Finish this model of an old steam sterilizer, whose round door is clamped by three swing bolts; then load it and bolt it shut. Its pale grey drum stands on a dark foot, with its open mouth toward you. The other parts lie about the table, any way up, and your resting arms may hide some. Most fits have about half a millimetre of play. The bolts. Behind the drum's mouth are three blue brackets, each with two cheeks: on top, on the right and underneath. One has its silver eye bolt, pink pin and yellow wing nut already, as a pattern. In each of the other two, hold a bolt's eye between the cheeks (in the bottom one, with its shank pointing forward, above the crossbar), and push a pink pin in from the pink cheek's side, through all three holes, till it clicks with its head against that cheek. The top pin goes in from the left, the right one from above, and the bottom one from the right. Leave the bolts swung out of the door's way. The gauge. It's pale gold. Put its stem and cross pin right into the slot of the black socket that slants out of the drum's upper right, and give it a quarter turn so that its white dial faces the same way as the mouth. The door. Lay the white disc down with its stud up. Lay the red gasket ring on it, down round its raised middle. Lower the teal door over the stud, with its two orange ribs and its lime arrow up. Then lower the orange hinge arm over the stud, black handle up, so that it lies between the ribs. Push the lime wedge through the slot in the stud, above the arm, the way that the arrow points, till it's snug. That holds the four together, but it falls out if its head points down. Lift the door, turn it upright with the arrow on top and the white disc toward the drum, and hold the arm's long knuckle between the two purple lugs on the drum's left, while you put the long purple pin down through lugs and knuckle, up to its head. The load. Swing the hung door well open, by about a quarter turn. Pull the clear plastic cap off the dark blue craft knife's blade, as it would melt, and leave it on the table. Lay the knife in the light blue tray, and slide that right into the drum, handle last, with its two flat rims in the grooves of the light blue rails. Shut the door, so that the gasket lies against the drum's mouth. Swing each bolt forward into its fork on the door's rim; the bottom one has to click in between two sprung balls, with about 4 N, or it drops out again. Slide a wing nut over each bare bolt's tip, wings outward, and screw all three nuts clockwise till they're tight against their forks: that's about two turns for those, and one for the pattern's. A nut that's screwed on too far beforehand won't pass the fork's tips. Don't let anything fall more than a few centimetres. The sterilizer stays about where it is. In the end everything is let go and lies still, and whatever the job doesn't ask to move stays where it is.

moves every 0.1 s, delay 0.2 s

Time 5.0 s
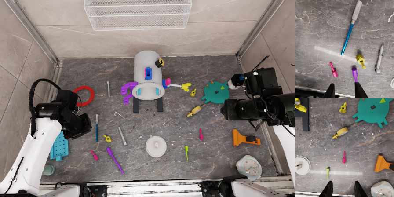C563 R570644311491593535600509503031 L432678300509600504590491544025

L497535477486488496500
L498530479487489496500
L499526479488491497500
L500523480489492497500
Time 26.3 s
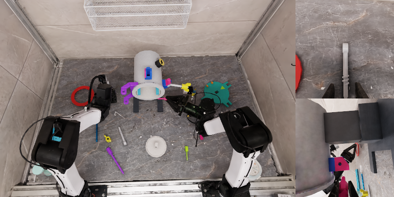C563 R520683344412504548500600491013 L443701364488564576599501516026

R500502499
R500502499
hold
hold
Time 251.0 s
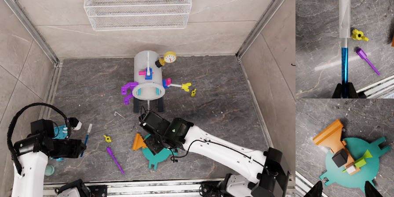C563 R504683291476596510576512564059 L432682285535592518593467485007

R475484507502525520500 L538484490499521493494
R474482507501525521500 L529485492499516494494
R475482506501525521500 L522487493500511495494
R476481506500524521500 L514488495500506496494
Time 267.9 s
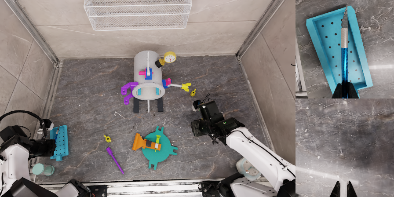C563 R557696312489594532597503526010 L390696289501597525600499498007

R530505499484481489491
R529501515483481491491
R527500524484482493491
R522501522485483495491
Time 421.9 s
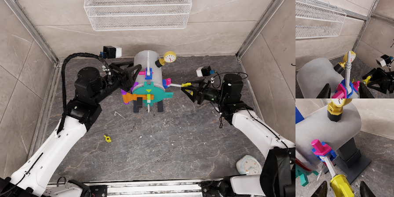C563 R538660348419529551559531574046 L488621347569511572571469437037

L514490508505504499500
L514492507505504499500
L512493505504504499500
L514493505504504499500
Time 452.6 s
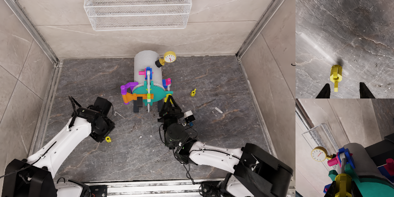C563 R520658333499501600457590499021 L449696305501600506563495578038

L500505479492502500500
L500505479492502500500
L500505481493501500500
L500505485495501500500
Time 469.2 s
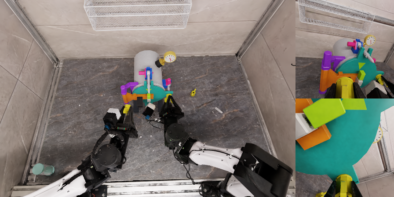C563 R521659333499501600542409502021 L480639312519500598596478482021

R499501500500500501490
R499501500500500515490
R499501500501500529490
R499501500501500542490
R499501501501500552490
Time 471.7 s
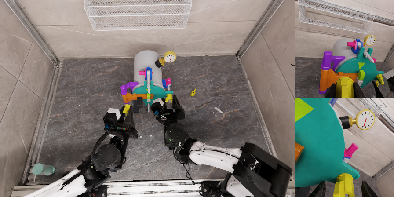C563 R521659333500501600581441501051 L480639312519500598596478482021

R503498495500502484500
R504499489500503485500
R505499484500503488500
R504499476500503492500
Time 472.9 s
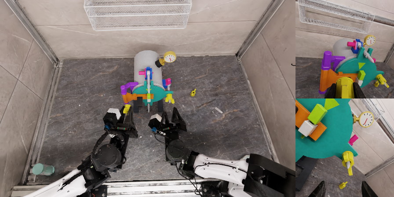C563 R521661319499503600571430502051 L480639312519500598596478482021

R532497466501506493500
R527499473500505494500
R526497474501503496500
R526499472501502496500
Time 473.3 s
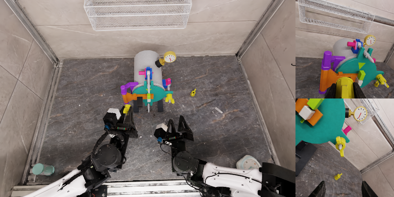C563 R528661309501502600568427501051 L480639312519500598596478482021

R520505475501501493500
R513505484501502492500
R504505496501503490500
R499507501500503489500
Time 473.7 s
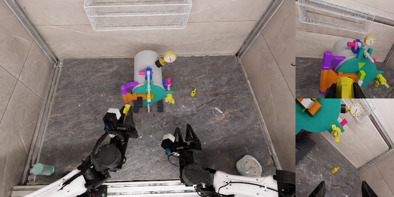C563 R533662302500501600566424501051 L480639312519500598596478482021

R493508504500503488500
R490506507500503489500
R485501511501503491500
R482495515501502494500
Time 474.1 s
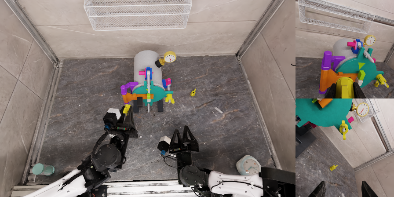C563 R532667302500502600555417501051 L480639312519500598596478482021

R481494517502502496500
R481495517502501496500
R481499516501500495500
R482500516501500494500
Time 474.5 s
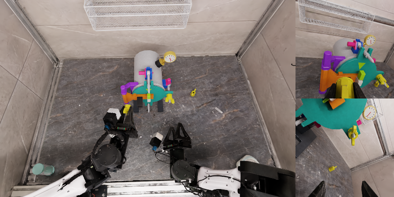C563 R527669306504502600548412499051 L480639312519500598596478482021

R483501515501501493500
R484504515500503490500
R479503511500503488500
R473500508500503487500
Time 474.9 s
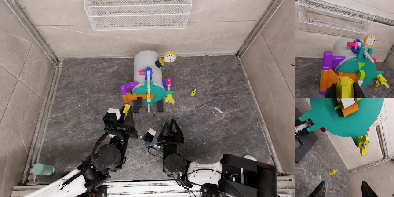C563 R521671311506502600541409499051 L480639312519500598596478482021

R465497504500502486500
R462496501500501486500
R465499500500501487500 L497500500500499499490
R471505502500501487500 L494500500499497499490
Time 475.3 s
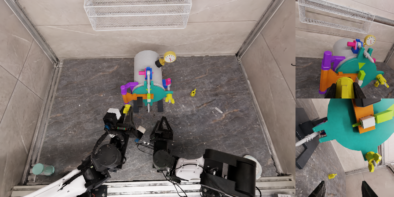C563 R511673314507501600530405499051 L480639312519500598596478482021

R483513508500502487500 L494497500500493498490
R490517513499503488500 L495495500500490498490
R495517515500503490500 L507493497500489498490
R495516517500503491500 L517492495501488497490
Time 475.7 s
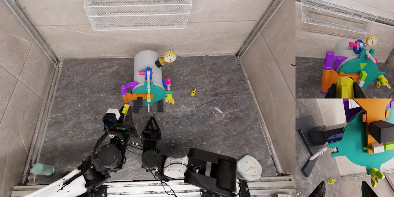C563 R502677315506500600518402499051 L479639312516501599596478485021

R496516516500502492500 L528493493501490497490
R496514514500501493500 L529496494501492498490
R496509510501500495500 L520496496501493498490
R496507509501500495500 L514497504501493498490
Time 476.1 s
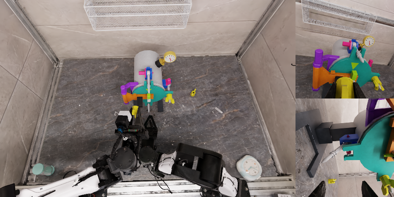C563 R501685320510501600508400500051 L489638310509501600597478491021

R497506508501500496500 L511498510500494499490
R497506508500500496500 L512500513500495499490
R498503506500500497500 L509501510500496500490
R498502504 L505502510500497500490
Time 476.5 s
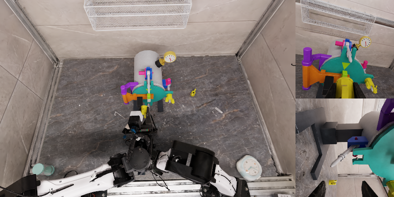C563 R500689322510500599504400500051 L496638311504500600597477496021

R498502503500500497500 L502503511500497500490
R498503503500500497500 L500502513500497500490
R498502504500500497500 L500502513500497501490
R498501504 L501503512500497501490
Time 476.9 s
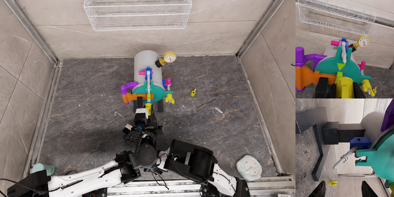C563 R500690323511501599502400500051 L499638313503500600597477497021

R498500503 L502503511
R498500502 L501502508
R498500501 L499502506
R498499501 L498501504
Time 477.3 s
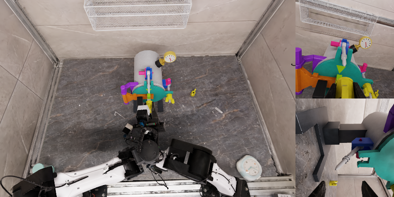C563 R500691324511501599502400501051 L500639316500500600597477500021

R499499501 L498501504
R499498501 L498501504
L498501504
L499501503
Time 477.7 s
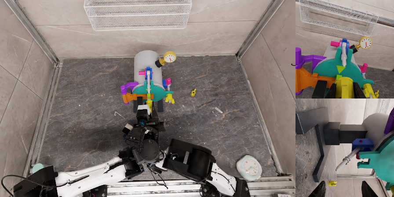C563 R500691324510500599500400500051 L499639317500500600597477500021

L501501502
hold
hold
hold
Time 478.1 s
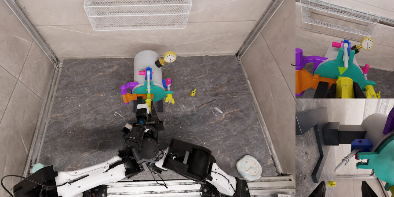C563 R500690324510500599500400500051 L499639317499500600597477501021

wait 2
L497503496
L494505494500499499490
L493506492
L490508491
L490510490
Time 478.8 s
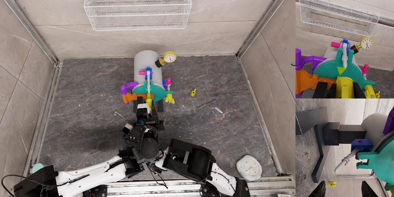C563 R500690324510500599500400500051 L499639317499500600597477500021

L490509489499500500490
L490507489
L490504490
L491503491
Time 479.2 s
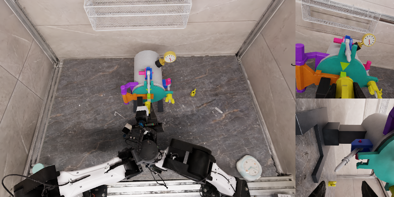C563 R500690324510500599500400500051 L498642316499500600598479501021

L493502492
L493501493
L493500493
L493500494
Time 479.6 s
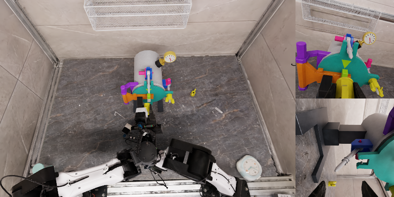C563 R500690324510500599500400500051 L497643315500501600598479500021

L493500494
L494499495
L497499497
L498500499
hold
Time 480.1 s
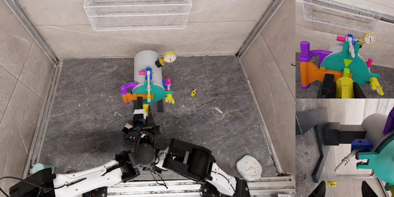C563 R500690324510500599500400500051 L496643314500500600598478500021

hold
R501501500 L503497504
R501501500500501500500 L506495507500500502490
L508493509
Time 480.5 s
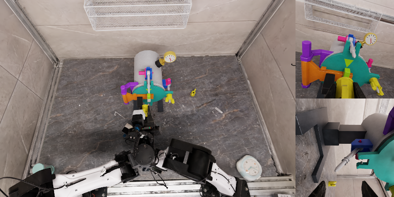C563 R500690324510500599500400500051 L496643314499500600597477501021

L509492510
L508495508
L507501507499500504490
L507504506499500504490
L507503506499500504490
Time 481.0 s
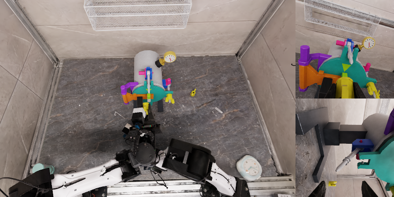C563 R500691324510500599500400500051 L496640315499499600597475501021

L506502506499500504490
L505501505499500503490
L503500503
L502501502
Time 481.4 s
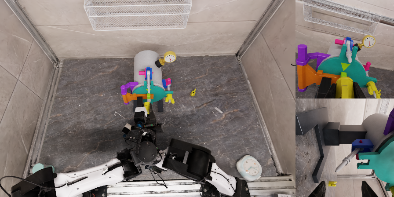C563 R500691324510500599500400500051 L497640316499500600597477501021

hold
hold
hold
hold
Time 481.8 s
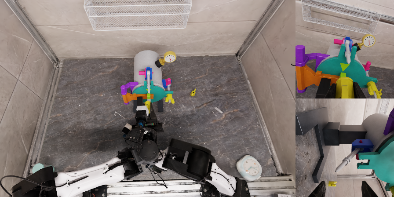C563 R500691324510500599500400500051 L498641316499501600598478501021

hold
R499500503500500499483 L499506500497500504490
R497501506500499499483 L499513499494500508490
R498501512500499499492 L498509499491500507490
R500502516 L496502498490500504490
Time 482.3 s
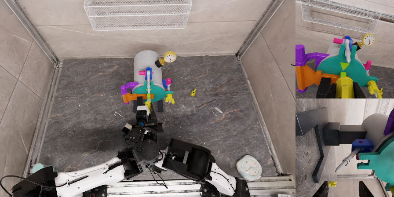C563 R500691325511500599500400500039 L498642316499502600598481501021

R501502518500499497500 L494492497490500501490
R500502517499499497500 L490487496489500499490
R498497511499498496500 L489486496489499498490
R497493506499498497500 L488488496488498498490
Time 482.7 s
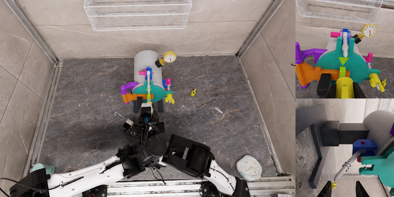C563 R501691330513500599501400500034 L499642317500512599599488501021

R495487500499497497500 L490486496489498497490
R494481497499497497500 L490483497490498495490
R494474496500497499500 L491483498493498494490
R496469496 L491486498495497494490
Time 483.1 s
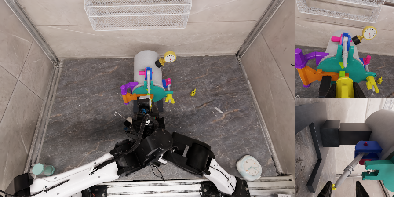C563 R501691332514500599499400500034 L499636317500521598599485503021

R497472496 L492494498497498496490
R498476496 L493498497499498498490
R499482496 L494500498
R499485496499498498500 L494498498
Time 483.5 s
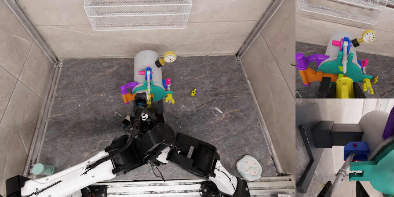C563 R501685332514500599500400500034 L498631317501526597598480504021

R499485495499498497500 L495497498
R499483495 L495497498
R499482495500498499500 L495497498
R499484495 L495497499
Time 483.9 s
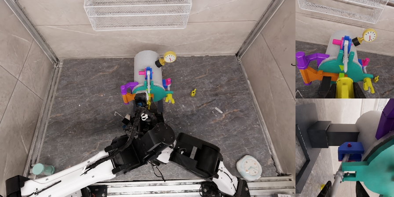C563 R501683332514500599500400500034 L498632316501527596598480505021

R499487495 L495497499
R499486495 L496497499
R499487495 L497499499
R499487495 L499502500
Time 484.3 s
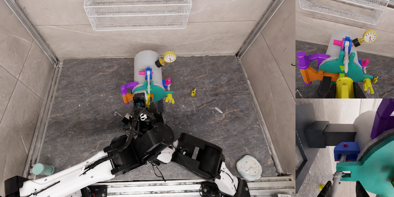C563 R501681332514500599500400500034 L497631316500526597598479505021

R499487495 L500503500
R499487495 L500503500
R499487495 L500502500
R498488496
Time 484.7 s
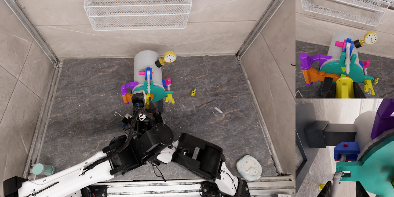C563 R501681332514500599499400500034 L497631316499526597597479506021

R497490497
R498495498
hold
R501505501
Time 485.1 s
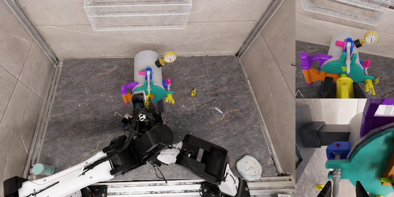C563 R500677330512500599500400500034 L497631316499526597598479506021

R501505501
R501505501
R501505501
R501504501
R500504501
R500504501
R500504501
R500504501
R501502498501501501505
R503500496501502502505
R501502489501500500500
R500504483500499499500
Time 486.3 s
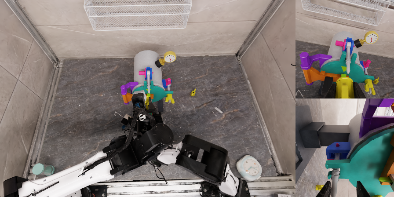C563 R500677330512500599500400500038 L497631316499526597598479506021

R493506479500494495500
R489505480500491493500
R486504487500489490500
R483503493500487487500
